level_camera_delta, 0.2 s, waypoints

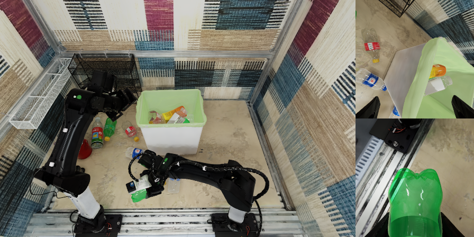R -144 802 220, -50 83 -23, -44 -2 90, 62. L -213 555 495, 27 77 57, 75 -55 38, 90. Camera 914, 0 79 61, 100 0 0

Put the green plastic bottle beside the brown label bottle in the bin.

R528370555491519526469 L447587468454450486501
